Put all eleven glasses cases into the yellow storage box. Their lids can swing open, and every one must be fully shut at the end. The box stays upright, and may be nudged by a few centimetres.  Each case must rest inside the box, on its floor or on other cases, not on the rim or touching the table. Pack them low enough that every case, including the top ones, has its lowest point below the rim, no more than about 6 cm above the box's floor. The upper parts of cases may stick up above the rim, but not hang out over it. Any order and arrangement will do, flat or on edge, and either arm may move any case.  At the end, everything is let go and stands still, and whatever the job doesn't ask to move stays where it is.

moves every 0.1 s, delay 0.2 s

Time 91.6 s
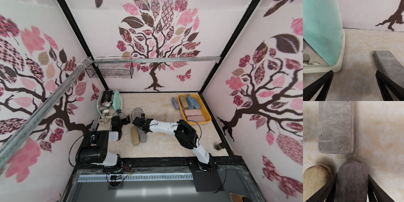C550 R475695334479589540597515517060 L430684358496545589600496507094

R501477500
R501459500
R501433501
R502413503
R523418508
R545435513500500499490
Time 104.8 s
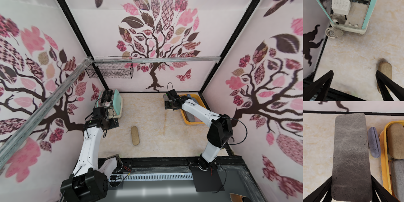C550 R544660373493584554600504505069 L417662323486591539594501533094

R573489518504493501490
R572488518504493500490
R572487519504492500490
R571487520504492500490
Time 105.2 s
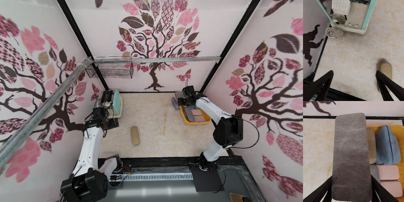C550 R570660379496584554600503503069 L417662323486591539594501533094

R571489524504492500490
R571495524503492500490
R559506519501492500490
R549513516501492501490
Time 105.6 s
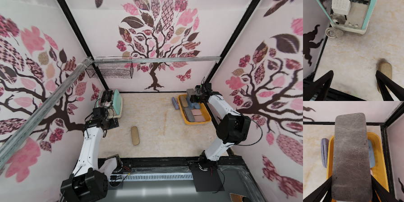C550 R599658386499582557600501501069 L417662323486591539594501533094

R523510509501492502490
R506503507502492502490
R493493506503492502490
R490489507504493503490
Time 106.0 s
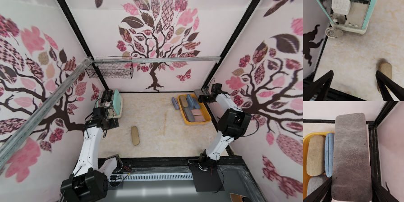C550 R619664390500584555600499501069 L417662323486591539594501533094

R490489506504495503490
R490493504503496503490
R489495503502496503490
R490495503502496503490
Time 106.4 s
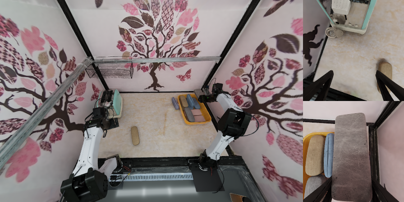C550 R619663391499583556600498504069 L417662323486591539594501533094

R492495503502497503490
R494495502502498502490
R496496502
R497496501
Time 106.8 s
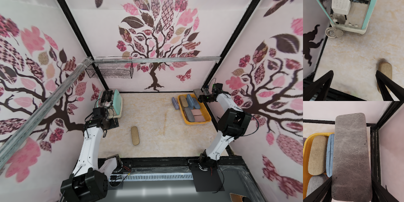C550 R618663391496582557600500506069 L417662323486591539594501533094

R498496501
R499497501
R500497501
R500497501
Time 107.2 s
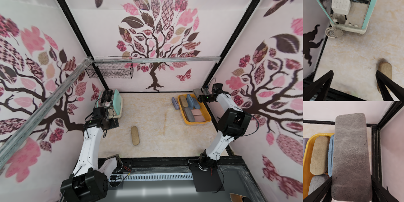C550 R617663391495582557600501507069 L417662323486591539594501533094

R501497501
R501497501
R501497501
R501497501
R501497501
R500497500
R500498500
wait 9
R501509494494502500490
R502519489489504499490
R502536487487505500490
R502554487487505501490
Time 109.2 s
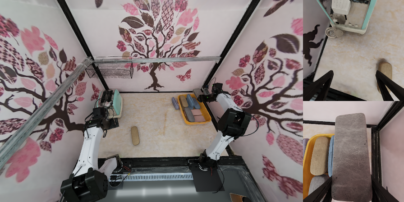C550 R617662391496582557600500507069 L417662323486591539594501533094

R501559489488504502490
R501560490489503502490
R500551494492502502490
R500543497495501501490
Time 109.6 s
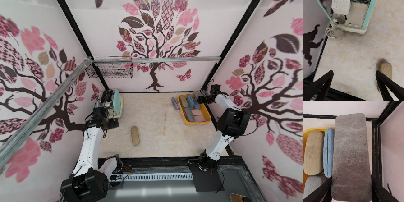C550 R617670389499586551600500504069 L417662323486591539594501533094

R499537500495501502490
R499534503495501502490
R499532504494501502490
R499528505494501502490
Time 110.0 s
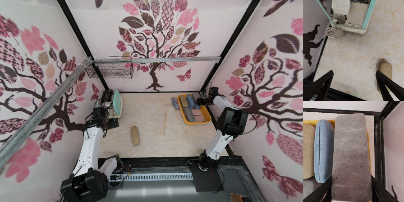C550 R617675389499586551600499503069 L417662323486591539594501533094

R499523504495501502514
R500519502496501501506
R502518500496502501505
R502521497494502502500
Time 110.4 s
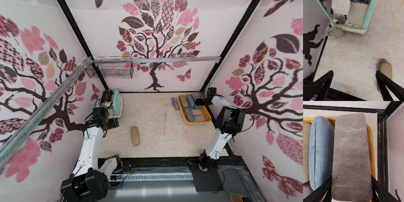C550 R616677391498586551600500504073 L417662323486591539594501533094

R501522495493502502500
R501523495493502502500
R500524492493501502500
R500517492494501502500
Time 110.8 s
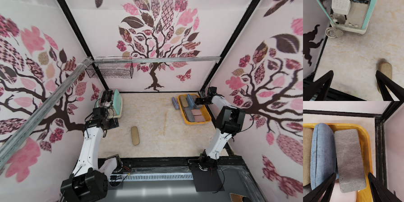C550 R617677393499585552600499503075 L417662323486591539594501533094

R499507493496501501500
R500483494497500501500
R500463496
R498446496
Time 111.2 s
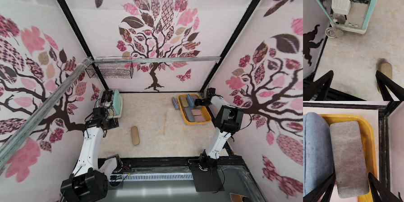C550 R617681391498588548600501503075 L417662323486591539594501533094

R495441494
R476460479497499501500
R458475467496498502500
R435488455496497503517
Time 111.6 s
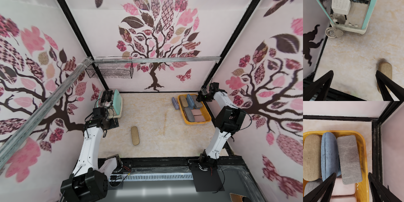C550 R617666394499587550600500502075 L417662323486591539594501533094

R423490452497497503517
R420490453500498502509
R423489458502499502500
R426490459503500502500
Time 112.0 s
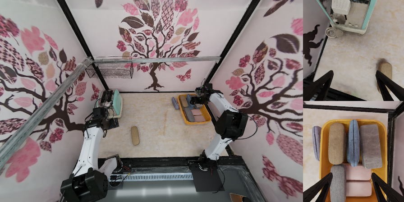C550 R592664379493590543600504509091 L417662323486591539594501533094

R428491460503501502500
R428492460503502502500
R428493460502503503500
R430493460502503503500
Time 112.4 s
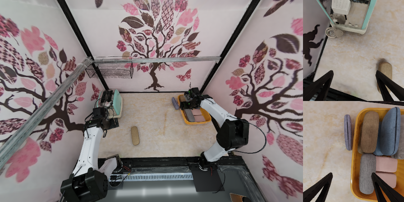C550 R568663367489590542599505515091 L417662323486591539594501533094

R431494459502504503500
R432495458501504502500
R433496457500504502500
R434495458500504502500
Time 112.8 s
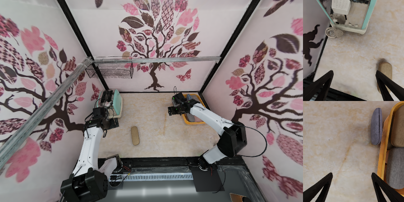C550 R540662354485590542598507520091 L417662323486591539594501533094

R433495462500505502500
R432497463500505501500
R432498463499505501500
R433499463499504500500
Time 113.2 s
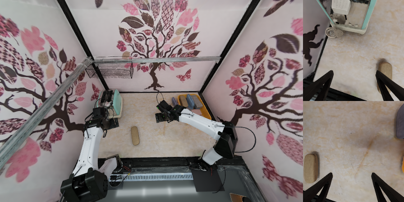C550 R510661337480589540597510524091 L417662323486591539594501533094

R434498463499504500500
R435502462499503499500
R435506462499503499500
R442519464499503498500
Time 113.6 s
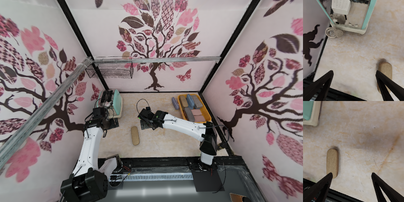C550 R486661326477589538596513526091 L417662323486591539594501533094

R449531468500502497500
R471529479500503496500
R487521490501503496500
R500507500501503497500
